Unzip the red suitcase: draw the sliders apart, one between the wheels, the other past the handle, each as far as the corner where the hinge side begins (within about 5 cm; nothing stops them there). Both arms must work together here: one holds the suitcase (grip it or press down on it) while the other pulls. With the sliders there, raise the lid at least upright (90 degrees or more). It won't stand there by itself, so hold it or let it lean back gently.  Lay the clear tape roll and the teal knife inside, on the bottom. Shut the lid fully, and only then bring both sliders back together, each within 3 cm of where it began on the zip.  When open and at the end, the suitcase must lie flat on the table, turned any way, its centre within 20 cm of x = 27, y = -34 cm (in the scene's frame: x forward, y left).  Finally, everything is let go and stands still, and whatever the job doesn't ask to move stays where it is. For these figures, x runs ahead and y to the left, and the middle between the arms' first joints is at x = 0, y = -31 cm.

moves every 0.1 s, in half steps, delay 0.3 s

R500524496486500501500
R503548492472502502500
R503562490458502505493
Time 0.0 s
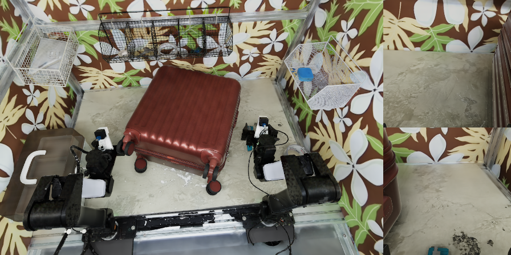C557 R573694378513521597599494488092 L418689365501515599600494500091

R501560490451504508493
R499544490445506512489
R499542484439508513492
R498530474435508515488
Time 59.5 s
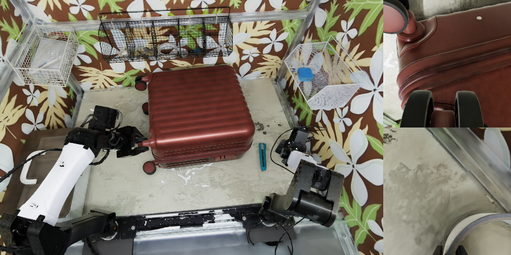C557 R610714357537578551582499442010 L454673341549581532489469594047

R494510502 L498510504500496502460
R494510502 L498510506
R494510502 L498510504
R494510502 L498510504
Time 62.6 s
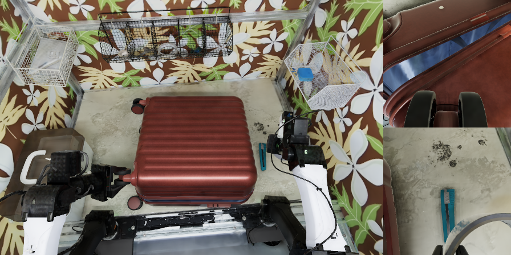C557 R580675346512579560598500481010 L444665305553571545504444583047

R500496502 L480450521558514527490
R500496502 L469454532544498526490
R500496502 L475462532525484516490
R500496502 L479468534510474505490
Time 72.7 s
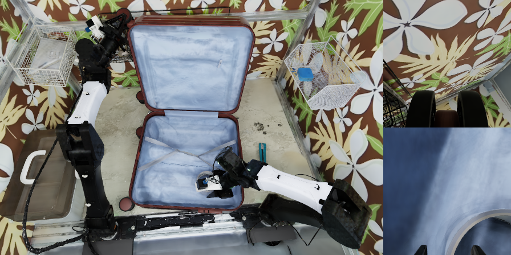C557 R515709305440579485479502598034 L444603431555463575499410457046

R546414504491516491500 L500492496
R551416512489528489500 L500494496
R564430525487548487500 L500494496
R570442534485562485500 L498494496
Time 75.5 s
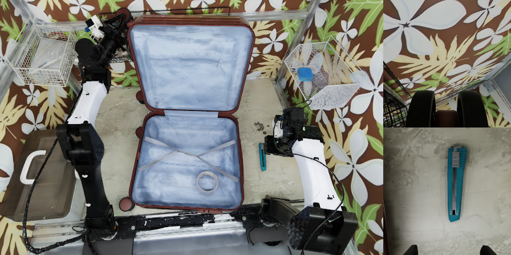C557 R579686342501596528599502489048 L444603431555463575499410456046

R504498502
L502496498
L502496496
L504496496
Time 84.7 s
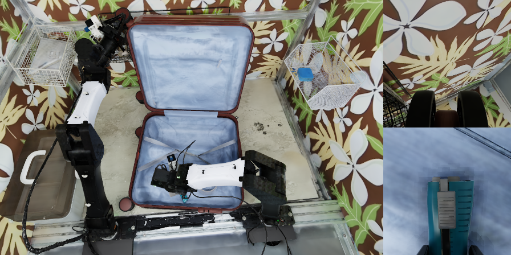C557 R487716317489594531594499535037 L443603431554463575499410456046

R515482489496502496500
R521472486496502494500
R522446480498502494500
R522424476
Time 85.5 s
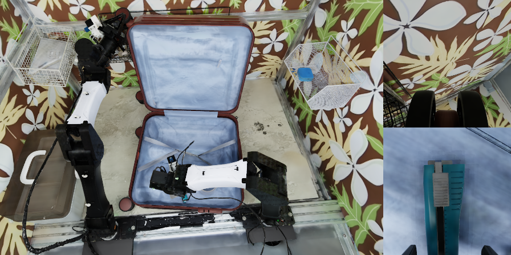C557 R489709314492595531593496536050 L443603431554463575499410456046

R564430559518478527494
R580446579520478528494
R588454583524478530491
R580452579526476532494
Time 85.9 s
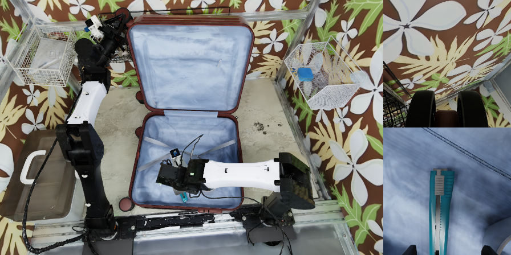C557 R495694318480591535591504542048 L443603431554463575499410456046

R577452572529474534493
R575450572533476535495 L500500500
R575452570539476535493 L499500488494500500490
R573450568546478534495 L500502476488500501490
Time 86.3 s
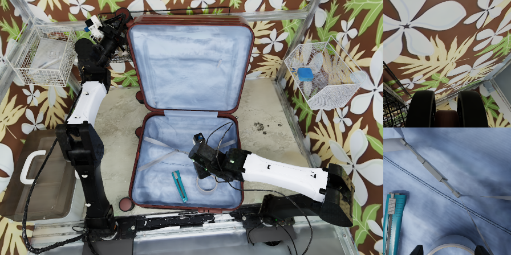C557 R513688333468583546589510544038 L443603431554463575499410456046

R573450568552480530493 L500506444474500500490
R573446568556482526495 L500514422460500501490
R577446566561484521493 L499526390446500500490
R579444562565486517495 L496540373434500501490
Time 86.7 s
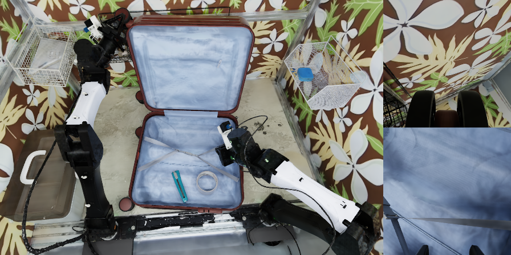C557 R533683346461568561589513543029 L443601427554464576499410457046

R584446557565488511500 L495556359428500500490
R588444553568488505500 L497570355426500500490
R593448543566490499500 L498584351426500500490
R597454538563492495500 L500594350426502498490
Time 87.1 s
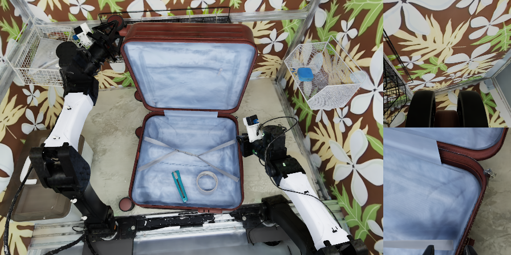C557 R553681358463551578592510537023 L442598405555480581500403476046

R584472525551494494500 L500608350426502498490
R575480516543494493500 L502616348426504498490
R548486506531494494500 L506628346426506498490
R532484501524494496500 L510638344426510496490
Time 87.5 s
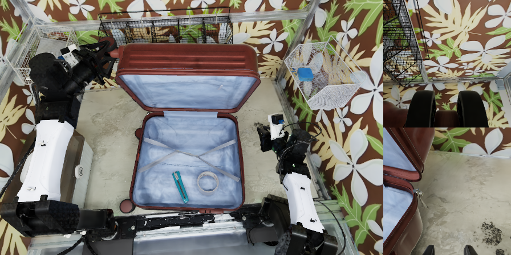C557 R575681365473534590596504528023 L441600378553500585501400500046

R508486497516492495500 L516648347426514496490
R495494492510490499500 L520658349426518496490
R487494491508490499500 L520666353426518496490
R487494491508490499500 L521670355426520496490
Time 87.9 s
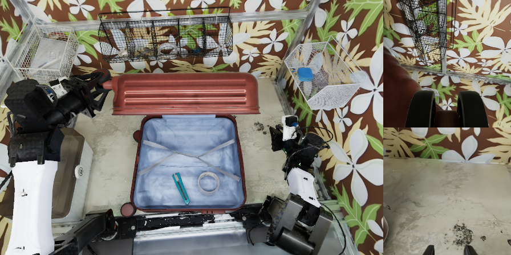C557 R585682367477528593597503523023 L440609351550519584501402521046

R487494491508490499500 L523676359428522498490
R487494491508490499500 L525680364430524499490
R487494491508490499500 L524684373432524499490
R487494491508490497500 L521686381432524499490
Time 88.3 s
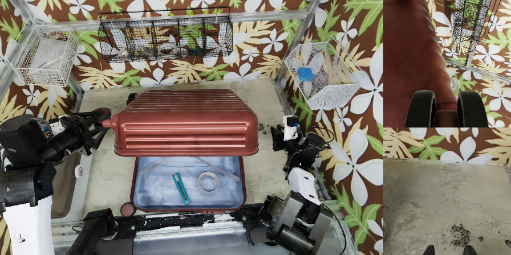C557 R585682367476528593597503524023 L440624329550537578501409542046

R489492493508492497500 L515672407438522499490
R490490497506494496500 L510658427444520502490
R494490498506496498500 L506632448448516496490
R498492500 L505614458451512490490
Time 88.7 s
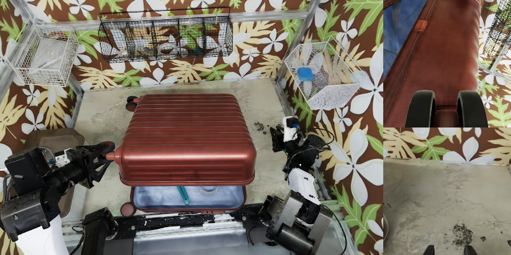C557 R584683366474527593596502526023 L440642314548550572501417556046

L507586466459512489490
L508568471463512489490
L512556473465512487490
L512552475465512487490
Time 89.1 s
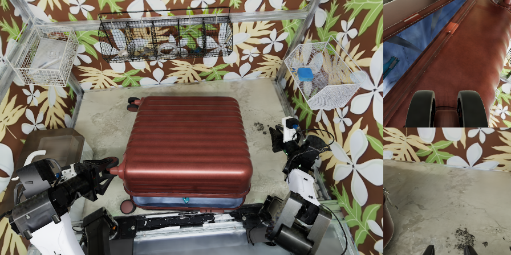C557 R583681366472524593596500529023 L439653310547557567502423564046

L512552475465512487490
L510552477465512487490
L512548477467512487490
L514534477473510488490
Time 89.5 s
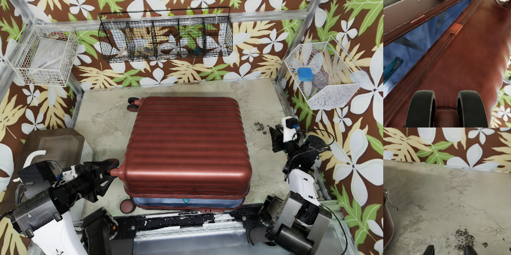C557 R583681366472524593596500529023 L439654310547558567502424565046

L520520475481508486490
L524508476487506487490
L524504476489504487490
L524500478491504487490
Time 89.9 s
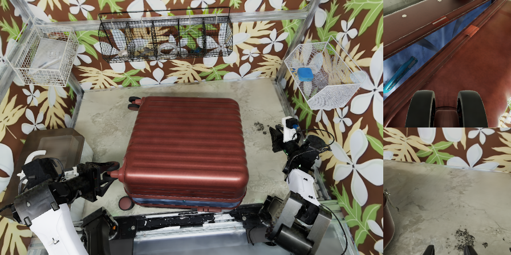C557 R583681366472524593596500529023 L437660310549564559504430572046

L522500480491504487490
L522500480491504487490
L522500480493502487490
L521498484495502490490
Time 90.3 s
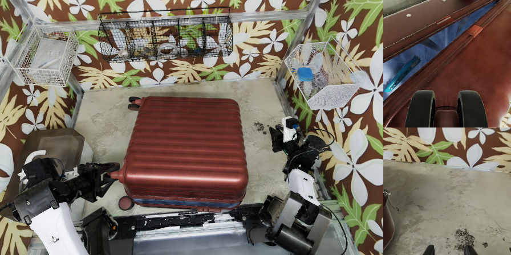C557 R583681366472524593596500529023 L437660310549565558505431572046

L521496484495502490490
L519496485495502490490
L517496487497502490490
L517496489497502490490
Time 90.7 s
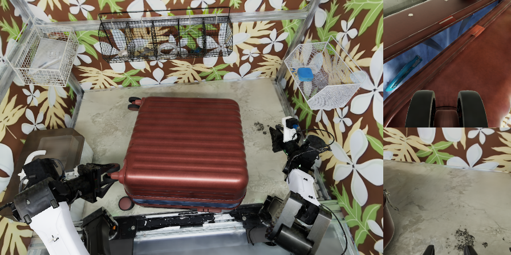C557 R583681366472524593596500528023 L437661309549565558504432573046

L517496489497502490490
L510492497501502490490
L504488504505502490490
L480486525505490490490
L459486543503478490490
L437484565499458490490
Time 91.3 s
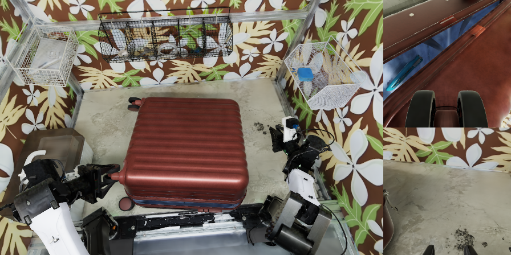C557 R583681366472524593596500528023 L437661309549565558504432573046

L417482586495438490490
L416480602491422489490
L413480612487406489490
L425480616485402487490
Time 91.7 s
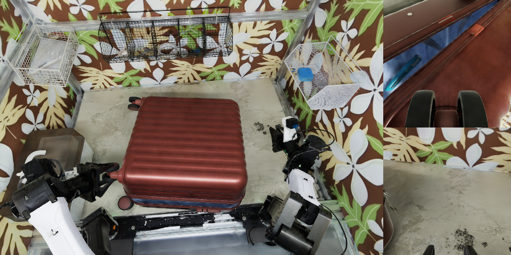C557 R583681366472524593596500528023 L436660311550564558505431572046

L438480626483398483490
L453478635481398480490
L468474646482398477490
L482472655482398475490
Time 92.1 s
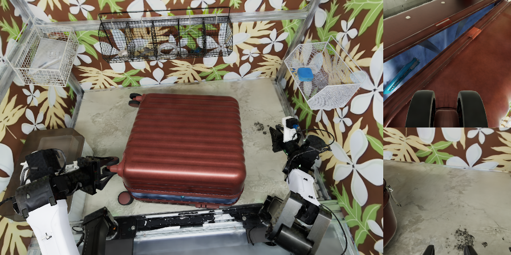C557 R583681366472524593596501528023 L436660316547566558505432573046

L495468666482400471490
R502494502502502498500 L506464677486404471490
R504488504506502496500 L518458686490408471490
R498484522512498495500 L527452693496414476490
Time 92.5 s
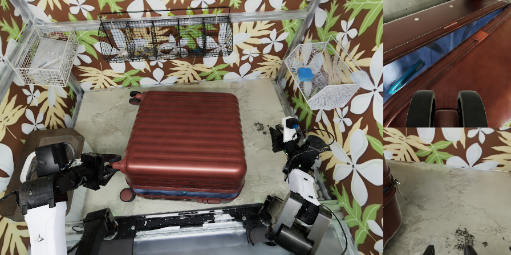C557 R583681366472524593596501528023 L437661318544571555504438578046

R493476538519494491500 L535448699502420478490
R479482563523488494500 L538444702508424481490
R466478582529480494500 L533440697515430483490
R456484605530472496500 L516438678525434482490
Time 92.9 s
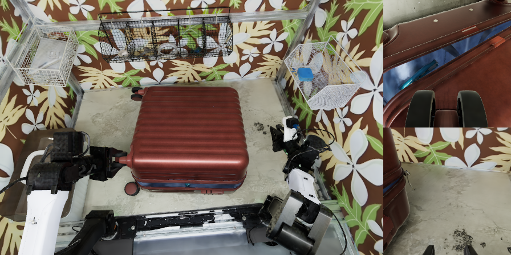C557 R584682368472524593596501528023 L442664325540580545502450587046

R454482623532468499500 L500434650527440482490
R455482633534466503500 L495436620526444480490
R453490633533462509500 L498442606520450479490
R456498631529458510500 L502460580512458475490
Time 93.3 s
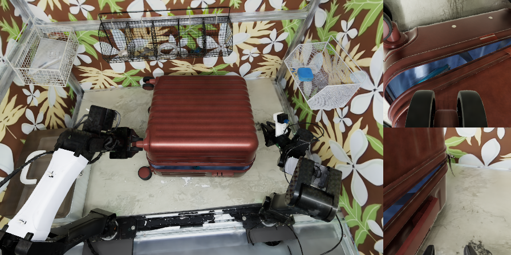C557 R577691381460523589591505540023 L452665340538584539502458591046

R458504627525456512500 L505474559504468470490
R464498626523456512500 L507494541497474468490
R468498622519456512500 L512512523489482465490
R475494608515460507500 L513530515485482467490
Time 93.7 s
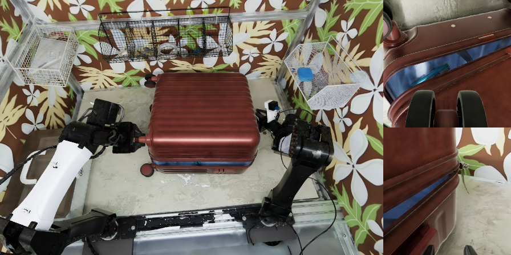C557 R572697404444513582583508556023 L453665342538585537502459591046

R481492595512464505500 L511540513484484469490
R483492565508474503500 L511532517490480471490
R484494547504480500500 L508524523496478476490
R484502523502488500500 L506512523498476478490
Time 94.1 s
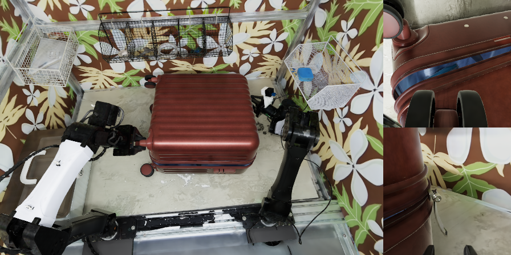C557 R570697425430503571571504570023 L453671339542586529502467594046

R487502511502492500500 L507520519493474481490
R488506503 L507520519489474481490
R488506503 L505520518487474483490
R488504503 L503520518485474483490
